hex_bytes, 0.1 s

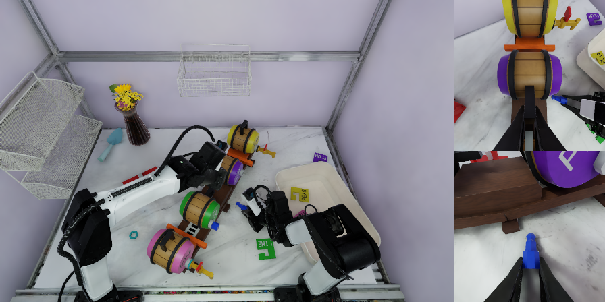R 75 863 423, -58 60 55, 69 1 72, 21. L -36 719 486, 27 80 54, 89 0 -45, 14. Camera 884, 0 77 64, 100 0 0

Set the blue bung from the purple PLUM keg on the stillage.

8008008008008008008B4800800800800800800FFF
